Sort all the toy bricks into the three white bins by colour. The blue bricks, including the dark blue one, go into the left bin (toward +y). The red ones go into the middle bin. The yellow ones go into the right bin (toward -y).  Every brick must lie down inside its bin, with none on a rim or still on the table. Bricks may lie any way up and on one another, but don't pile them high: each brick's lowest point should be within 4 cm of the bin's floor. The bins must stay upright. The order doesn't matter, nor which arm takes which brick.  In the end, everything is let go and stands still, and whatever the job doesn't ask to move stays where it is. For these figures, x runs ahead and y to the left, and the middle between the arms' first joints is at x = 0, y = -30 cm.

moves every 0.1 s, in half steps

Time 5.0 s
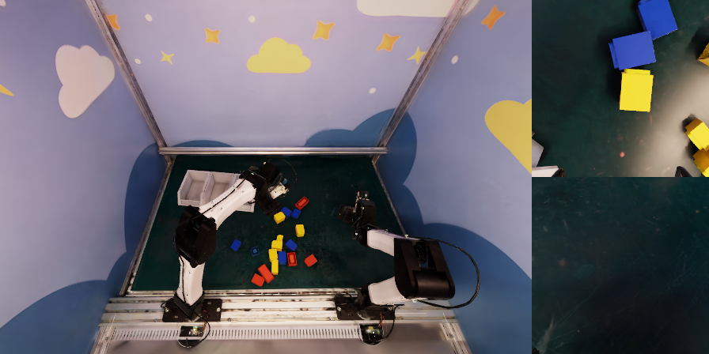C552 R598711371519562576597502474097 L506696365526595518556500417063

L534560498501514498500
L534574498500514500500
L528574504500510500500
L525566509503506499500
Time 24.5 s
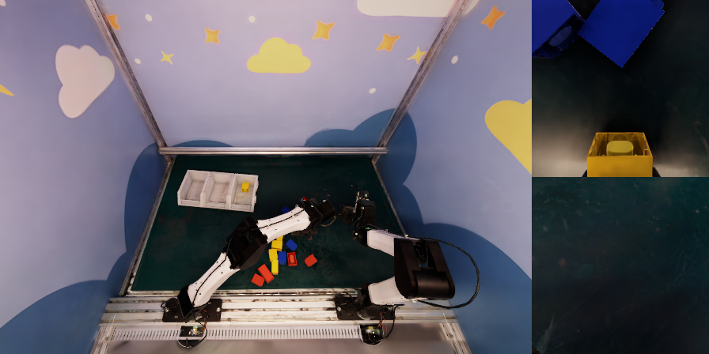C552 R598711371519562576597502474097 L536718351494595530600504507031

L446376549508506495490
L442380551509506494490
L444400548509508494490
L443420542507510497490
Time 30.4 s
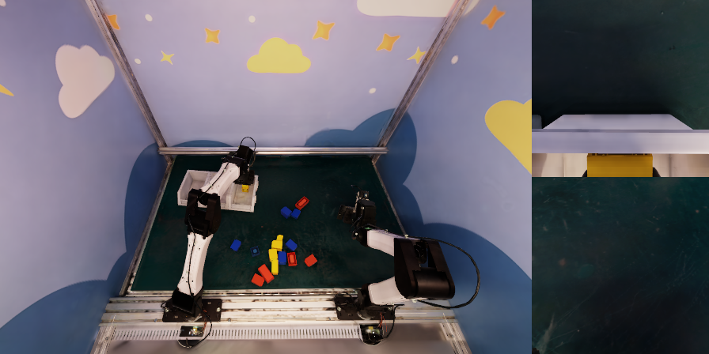C552 R598711371519562576597502474097 L475710410504592538600500490031

L498498499500500500509
L499474487500500500508
L499450476
L517428458501510498500
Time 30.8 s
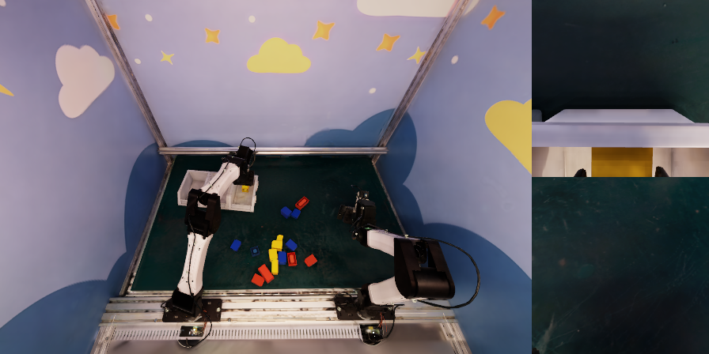C552 R598711371519562576597502474097 L474710408503593536600501490040

L534404446505520496500
L555398442509526494500
L574406442511530493500
L589434445509532494500
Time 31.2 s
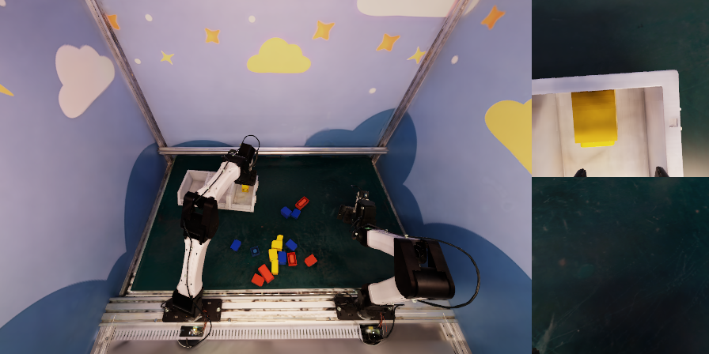C552 R598711371519562576597502474097 L480700401507592538598501481040

L589458447506532494500
L586472453507530493500
L584472456508528491500
L587466462514528490500
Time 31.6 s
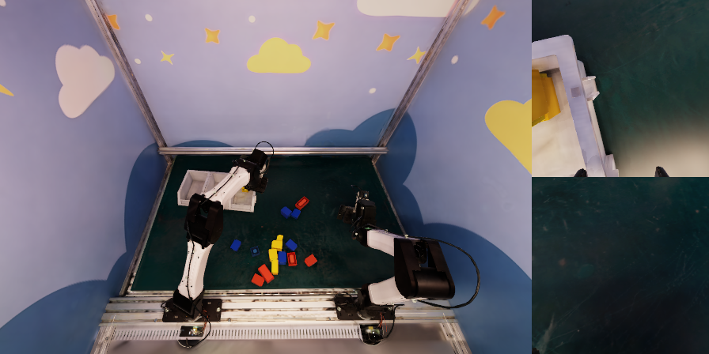C552 R598711371519562576597502474097 L493702393512593534594500467040

L592458470516528489500
L593460471517528487500
L592462470517528487500
L590468469516528486500
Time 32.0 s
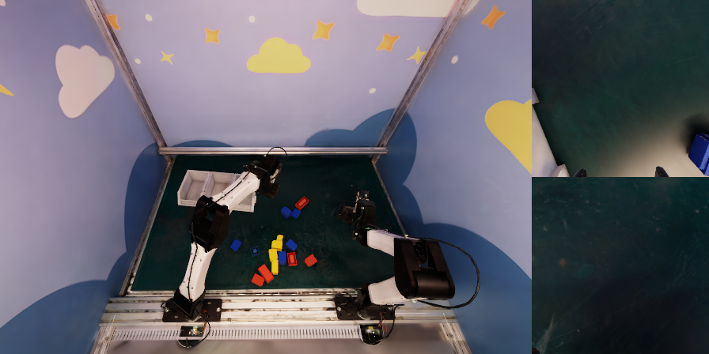C552 R598711371519562576597502474097 L505704388518592534589500454040

L592468470516528486500
L593464471518528486500
L595468472518528486500
L589474471516528486500
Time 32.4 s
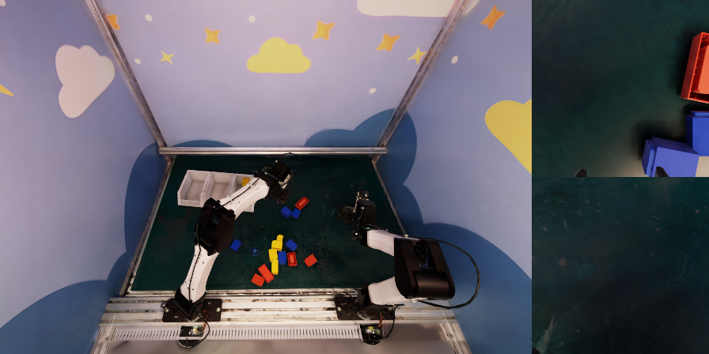C552 R598711371519562576597502474097 L518704383525590536582500443040

L579476476515524488500
L567480480514522490500
L547484489510514492500
L541488490508512491500
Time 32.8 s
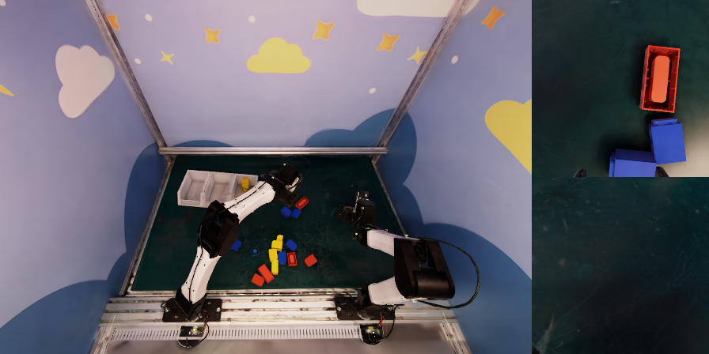C552 R598711371519562576597502474097 L526702380530588537577500436040

L539492491507512493500
L541494490507512493500
L540496489507512493500
L540498489506512494500
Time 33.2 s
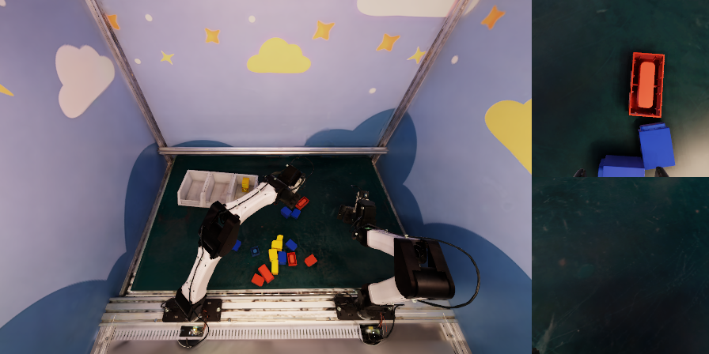C552 R598711371519562576597502474097 L529702379533587538575501434040

L537500490504510493500
L534502491504510493500
L535498493504510493500
L529496495504508493500
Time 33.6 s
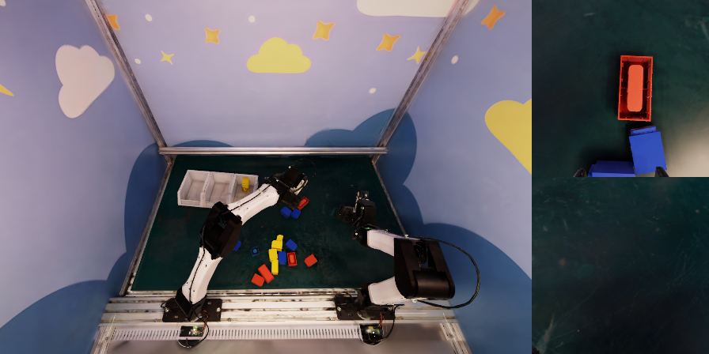C552 R598711371519562576597502474097 L532703378534586537573501432040

L527496495504508493500
L523492498504506493500
L523492498504506493500
L521492497504506493500
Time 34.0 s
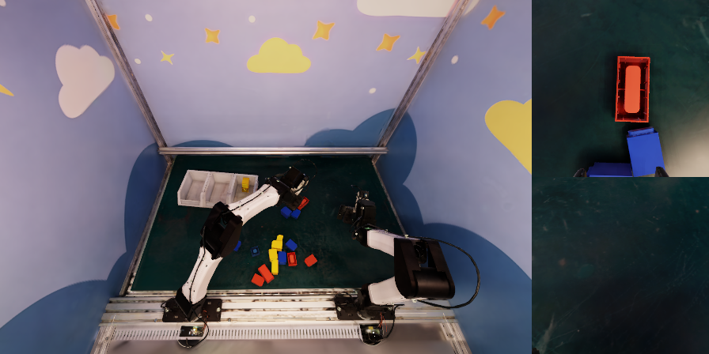C552 R598711371519562576597502474097 L532703378534586537572501431040

L521492497504506493500
L518494497503504495500
L511496497
hold
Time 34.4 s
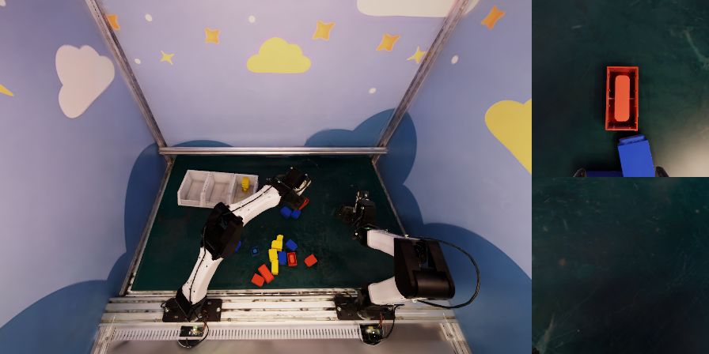C552 R598711371519562576597502474097 L535702378537585538571501430040

hold
hold
hold
hold
L509522508500502500514
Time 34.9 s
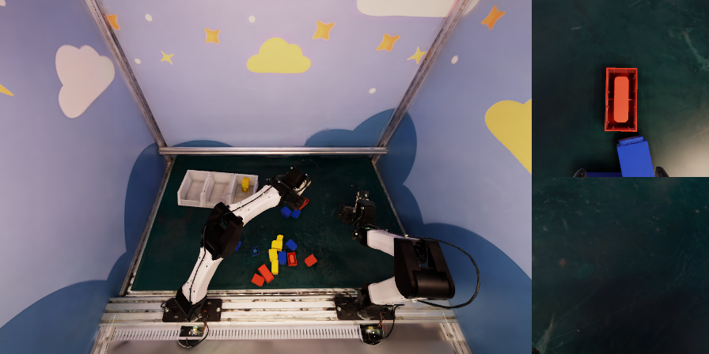C552 R598711371519562576597502474097 L535702378537585538571501429043

L520542517499504502514
L529562525499504502507
L533564530500504500500
L527534524
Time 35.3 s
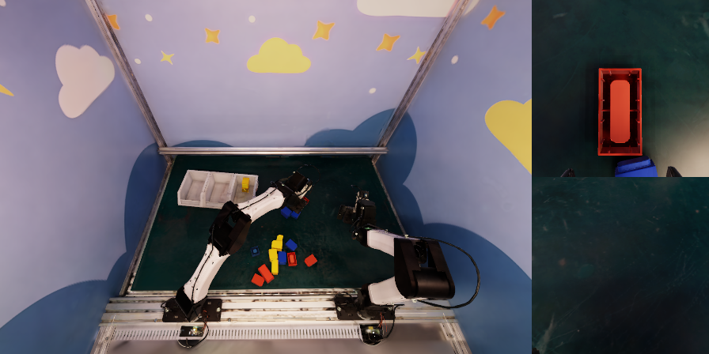C552 R598711371519562576597502474097 L538714380535587535570501428053

L526514526504502493500
L530502528507502493500
L530504528507502493500
L523508519
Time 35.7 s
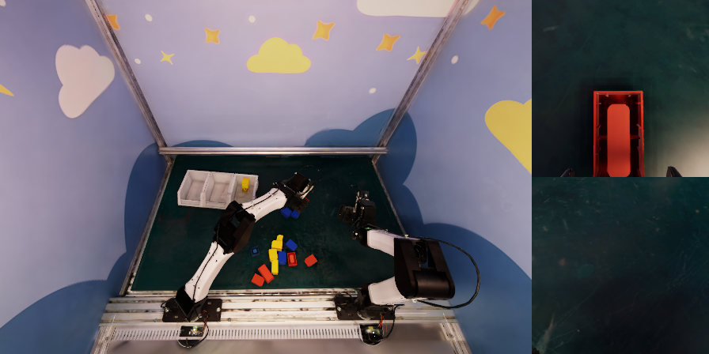C552 R598711371519562576597502474097 L541718383537586536569500428053

L517510515
L517506515
L517502518
L515502517
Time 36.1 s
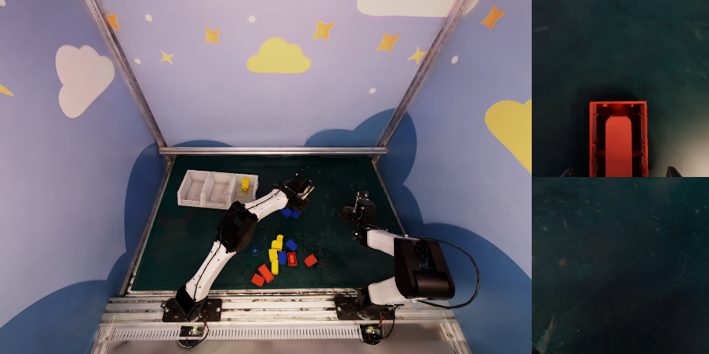C552 R598711371519562576597502474097 L542721384537586536569500428053

L515504514
L515504514
L515500514
L511496512
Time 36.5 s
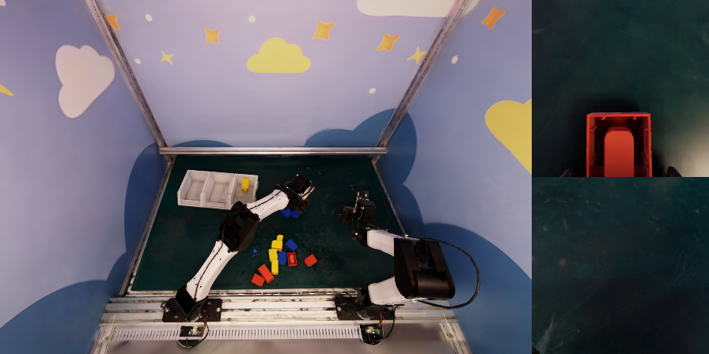C552 R598711371519562576597502474097 L543723385537586536569500428053

L509492508
L507490507
L507488507
L507490507
L507490507
L506490506
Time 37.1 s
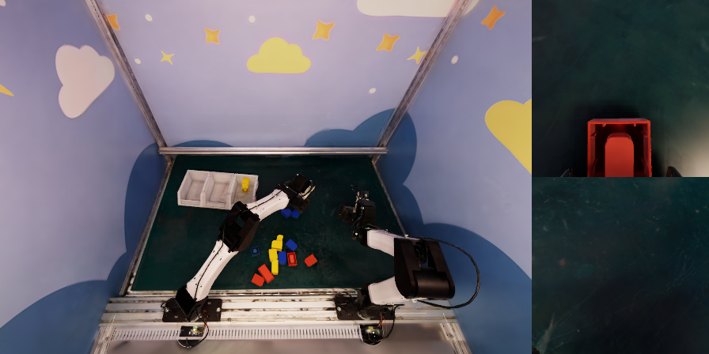C552 R598711371519562576597502474097 L544722386538585536569500428053

L504494505
hold
hold
L499504497
